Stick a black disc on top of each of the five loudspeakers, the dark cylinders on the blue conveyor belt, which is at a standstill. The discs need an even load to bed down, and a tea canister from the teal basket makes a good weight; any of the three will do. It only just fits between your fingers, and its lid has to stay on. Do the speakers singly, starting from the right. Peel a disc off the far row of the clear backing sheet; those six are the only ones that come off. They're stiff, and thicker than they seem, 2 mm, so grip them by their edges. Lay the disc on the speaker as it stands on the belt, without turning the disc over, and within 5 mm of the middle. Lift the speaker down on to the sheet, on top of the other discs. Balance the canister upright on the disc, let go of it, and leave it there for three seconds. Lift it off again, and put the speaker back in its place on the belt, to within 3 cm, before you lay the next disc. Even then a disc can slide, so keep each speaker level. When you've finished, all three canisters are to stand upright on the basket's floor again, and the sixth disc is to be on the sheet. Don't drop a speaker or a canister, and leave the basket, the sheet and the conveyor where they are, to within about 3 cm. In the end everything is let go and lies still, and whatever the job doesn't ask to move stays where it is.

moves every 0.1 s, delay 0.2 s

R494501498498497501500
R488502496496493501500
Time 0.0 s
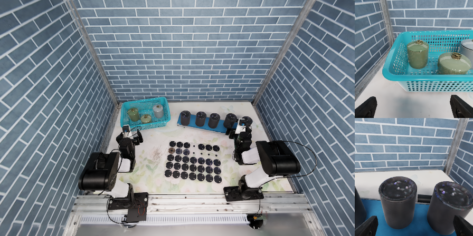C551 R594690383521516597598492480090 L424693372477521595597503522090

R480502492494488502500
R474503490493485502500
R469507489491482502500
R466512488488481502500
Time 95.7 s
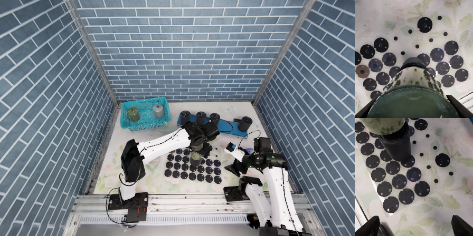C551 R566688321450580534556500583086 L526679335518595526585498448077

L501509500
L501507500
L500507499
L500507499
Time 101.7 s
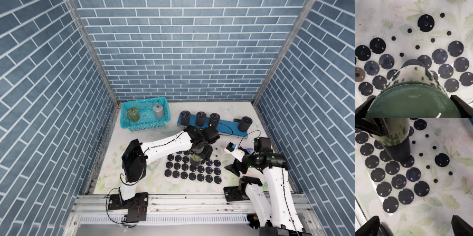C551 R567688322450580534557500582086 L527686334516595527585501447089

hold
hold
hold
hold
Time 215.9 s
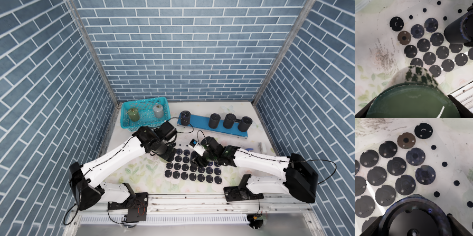C551 R525703335451580533557500582069 L483675328516595526585500448077

R500500500500500500489
R500500500500500500489
R500493500501500501490
R499485501502500503490
R499474501
R499462501501500502490
R497450507501499502490
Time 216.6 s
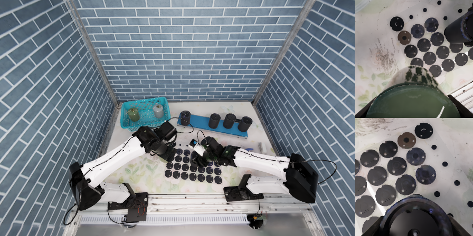C551 R526702334452581533557500582069 L483675328516595526585500448077

R496442512502499502490
R500453524502497502490
R507468533501495501490
R509482536500493500490
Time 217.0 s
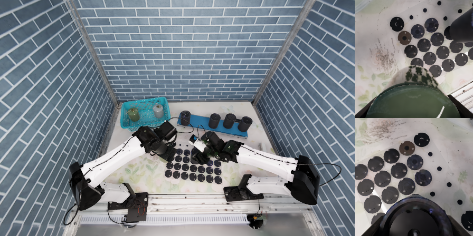C551 R525689337452581534557500582069 L483675328516595527585500448077

R506487536500489500490
R500484536502487503490
R498481540503486505490
R498480542504486505490
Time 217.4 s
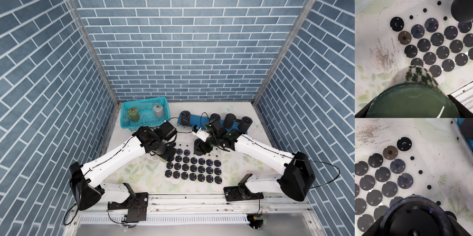C551 R530689350455584530557501582069 L483675328516595527585500448077

R498481543504486505490
R499481542504486505490
R500482542504486505490
R500483541504486505490
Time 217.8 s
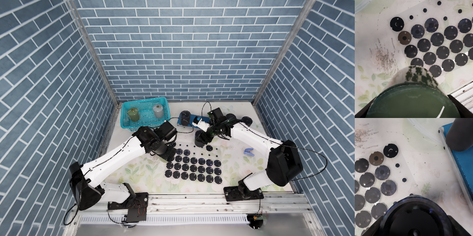C551 R533688365453584527552502586069 L483675328516595527585500448077

R501483541503486505490
R501483540503486505490
R502484540502487505490
R502484538502487505490
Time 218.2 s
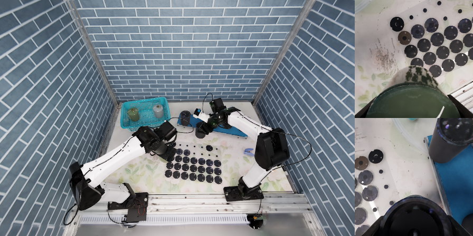C551 R535688380450583524545501589069 L483675328516595527585500448077

R503485537501487505490
R503486535501488505490
R503487530500489505490
R501488515499491505490
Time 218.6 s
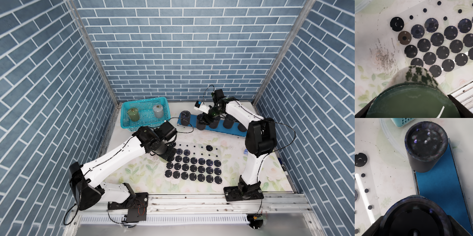C551 R537687396448583522538500592069 L483675328516595527585500448077

R499494508499491505490
R498498504499492506490
R498499508499493506490
R499499510500494506490
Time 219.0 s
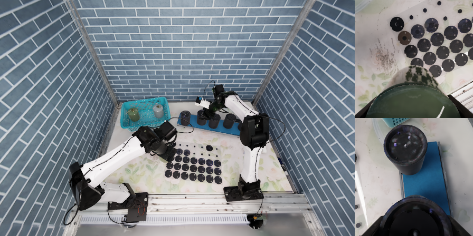C551 R539688402448583518534500594069 L483675328516595527585500448077

R499496509501495506490
R498492505501495506490
R497491502501496506490
R496492502501496506490
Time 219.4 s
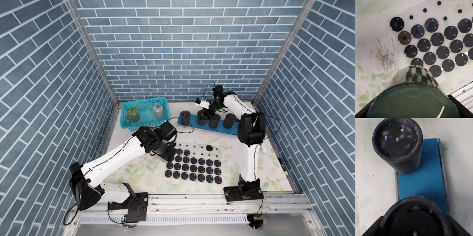C551 R540692405447583516532501595069 L483675328516595527585500448077

R496494501501496506490
R496497501501497506490
R496497501501497506490
R497496501501497506490
